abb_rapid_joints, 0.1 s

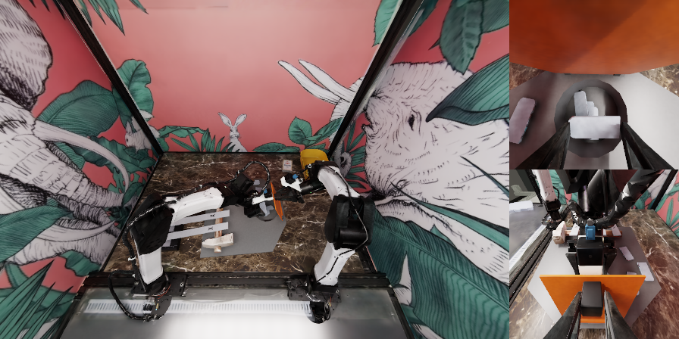R joints -3 110 88 -87 -62 -112, 317 -171 186, -10 89 -45, 99 12 0, 24. L joints -44 113 80 -21 24 29, 303 -95 94, 8 -67 -74, -99 -14 2, 63. Camera -43 -67 796, 64 1 -77, 3 -100 1
T_ROB_R: MoveAbsJ [-2.6,109.7,87.5,-86.8,-62.1,-111.5], vmax, fine, tool0;
T_ROB_R: g_MoveTo 24.0;
T_ROB_L: MoveAbsJ [-44.3,113.1,80.4,-21.0,23.5,28.6], vmax, fine, tool0;
T_ROB_L: g_MoveTo 62.6;

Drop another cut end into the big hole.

T_ROB_R: g_MoveTo 10.2;
T_ROB_L: MoveAbsJ [-44.2,112.7,80.7,-21.5,23.5,28.8], vmax, fine, tool0;
T_ROB_L: g_MoveTo 22.2;
